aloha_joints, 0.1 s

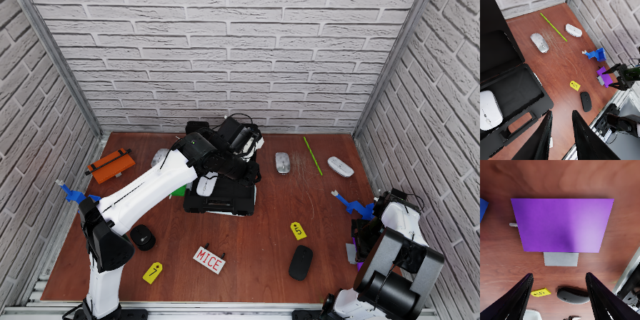R joints -33 85 53 -59 -5 62, 203 -421 63, 2 8 -100, -99 10 -2, 75. L joints -48 115 123 -61 7 -17, 329 -88 261, 30 -52 -80, -58 -76 28, 32. Camera -119 -43 881, 63 -1 -77, 0 -100 2
[-0.838, 2.004, 2.152, -1.072, 0.126, -0.305, 0.34, -0.580, 1.476, 0.918, -1.023, -0.089, 1.078, 0.81]

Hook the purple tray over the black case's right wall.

[-0.838, 2.004, 2.152, -1.072, 0.126, -0.305, 0.34, -0.601, 1.494, 0.968, -1.086, -0.100, 1.063, 0.82]
